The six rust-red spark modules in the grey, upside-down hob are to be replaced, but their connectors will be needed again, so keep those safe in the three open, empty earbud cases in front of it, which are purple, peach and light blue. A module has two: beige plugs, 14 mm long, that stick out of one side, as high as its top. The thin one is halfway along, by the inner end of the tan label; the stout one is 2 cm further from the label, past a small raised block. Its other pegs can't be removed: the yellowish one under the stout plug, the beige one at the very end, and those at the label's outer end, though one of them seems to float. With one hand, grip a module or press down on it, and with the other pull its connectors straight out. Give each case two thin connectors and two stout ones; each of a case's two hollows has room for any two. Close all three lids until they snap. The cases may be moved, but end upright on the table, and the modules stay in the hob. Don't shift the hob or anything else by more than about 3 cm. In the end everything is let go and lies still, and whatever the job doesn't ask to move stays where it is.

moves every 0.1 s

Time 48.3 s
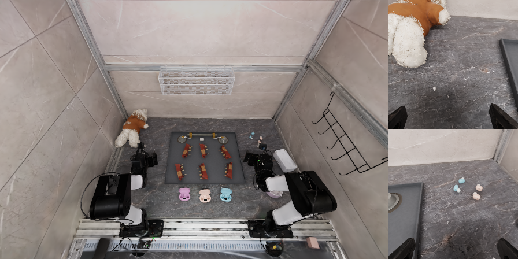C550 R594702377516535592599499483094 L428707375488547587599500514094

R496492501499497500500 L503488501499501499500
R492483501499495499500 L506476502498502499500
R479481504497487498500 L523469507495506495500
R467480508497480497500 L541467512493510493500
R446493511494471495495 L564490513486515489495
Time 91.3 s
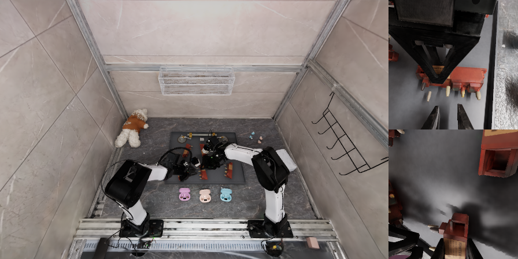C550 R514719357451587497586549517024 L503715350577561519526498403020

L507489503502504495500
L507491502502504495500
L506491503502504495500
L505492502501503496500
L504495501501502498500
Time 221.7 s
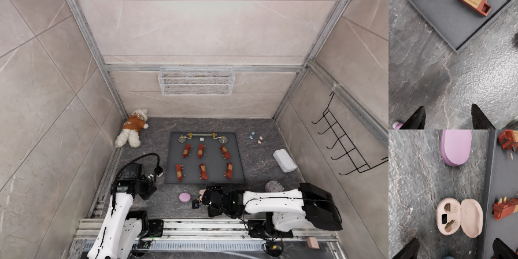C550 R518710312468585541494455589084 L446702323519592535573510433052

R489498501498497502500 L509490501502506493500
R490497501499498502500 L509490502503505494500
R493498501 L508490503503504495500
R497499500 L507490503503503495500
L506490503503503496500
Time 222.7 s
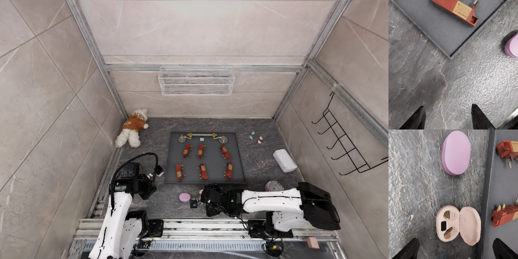C550 R515709312465585539493456589084 L448700323527590535570507429052

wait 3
R501505503
R501510505500502500500
R502518509
R502525511500503500500
R504525509
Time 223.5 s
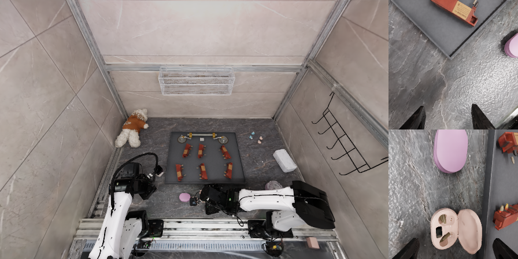C550 R516714315467585541496456590084 L448700323527590535570507429052

R502520507
R500510503
R499504500
R500503498
R503505497
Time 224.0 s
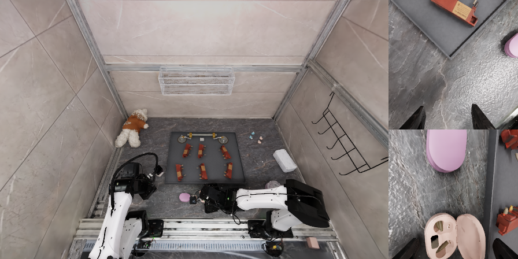C550 R515717317466585541498455589084 L448700323527590535570506429052

R503505497
R504505497
R504505497
R503503498
hold
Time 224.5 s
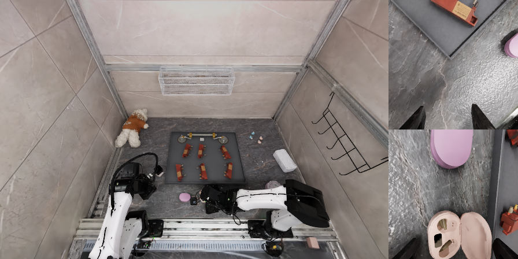C550 R516718316467585541497456590084 L448700323527590535570507429052

hold
hold
R499501500501500500495
R499503501502500500495
R499504498505500500490
R500505496507500500490
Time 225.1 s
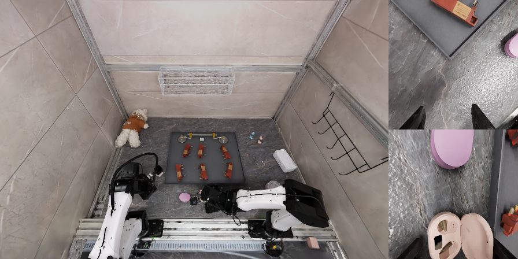C550 R516719316466584542496455589075 L448700323527590535570507429052

R500503494509500500490
R500502493510501500490
R500501494511502501490
R501501495511503501490
R501501497510504501490
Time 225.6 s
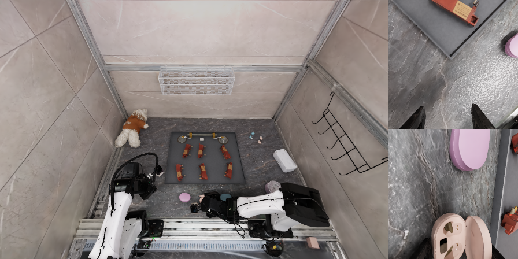C550 R516720312465579550493445583056 L448700323527590535570507429052

R501500498509504501490
R501500500506504501490
R502500501504504501490
R502500502502504501490
R503500502502503500492
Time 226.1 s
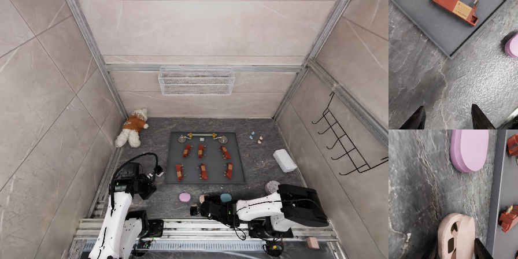C550 R516720312465576554494441580039 L448700323527590535570507429052

R503500501502503500495
R502500501502503500500
hold
hold
hold
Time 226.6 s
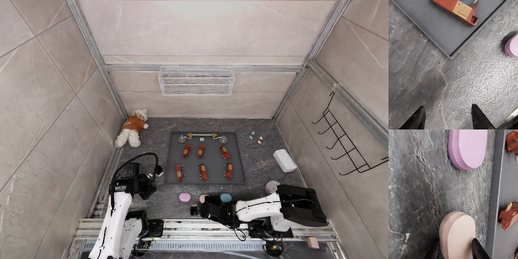C550 R516720312466575556496439579036 L448700323527590535570507429052

hold
hold
hold
R500488498500499500513
R500475496500499500513
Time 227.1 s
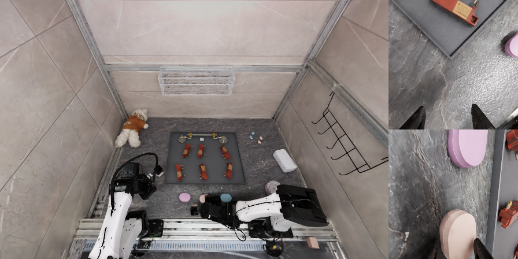C550 R517720312467576557496439579041 L448700323527590535570507429052

R504458497498502502513
R506442499496506505506
R513443504494509506506
R522452508492511504500
R524471508491510501500
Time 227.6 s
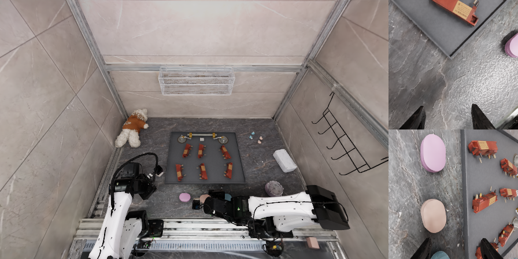C550 R519701313466575557506442581056 L448700323527590535570507429052

R521483507491508500500
R512497502493504500500
R505505499495502501500
R500503498497500502500
R500502499497500502500
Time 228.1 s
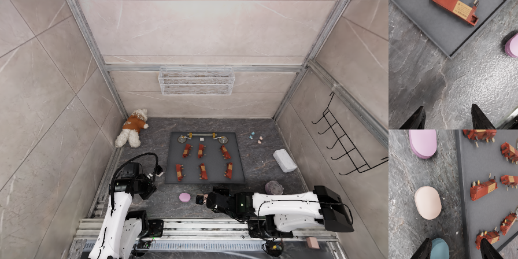C550 R523700314471578555510445583056 L448700323527590535570507429052

R499501499497500502500
R498500499497500503500
R498500499498500503500
R498500500498500503500
hold
R499498500
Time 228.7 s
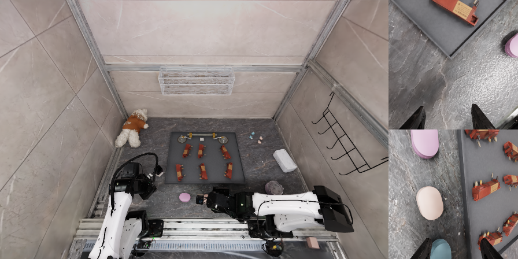C550 R523701314470579554510447584056 L448700323527590535570507429052

R499498500
R499498500
R500498500
hold
hold
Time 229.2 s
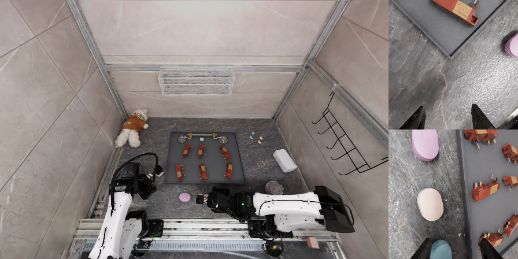C550 R523701314469579553511447584056 L448700323527590535570507429052

hold
hold
hold
hold
hold
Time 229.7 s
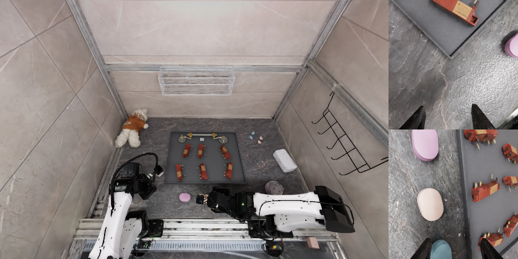C550 R523700314469579553511447584056 L448700323527590535570507429052

hold
hold
hold
hold
hold
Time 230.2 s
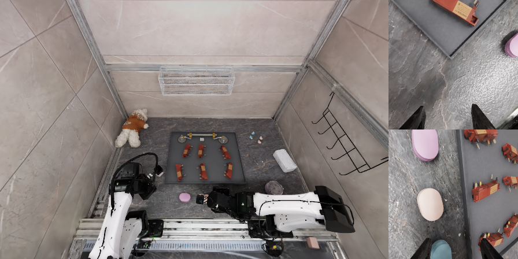C550 R523700314469579553511447584056 L448700323527590535570507429052

hold
hold
hold
hold
hold
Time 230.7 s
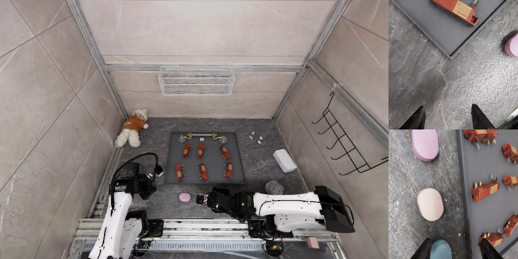C550 R523700314469579553511447584056 L448700323527590535570507429052

done
